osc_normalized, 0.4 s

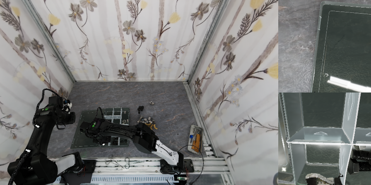R 134 152 77, 6 6 -100, 3 -100 -6, 20. L 238 365 162, 32 5 -95, 16 -99 0, 20. Camera -130 -74 887, 64 0 -77, -1 -100 0

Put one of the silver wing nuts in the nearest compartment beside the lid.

[0.000, 0.001, -0.126, -0.003, -0.002, 0.004, 1.00, 0.000, 0.000, 0.000, 0.000, 0.000, 0.000, 0.57]
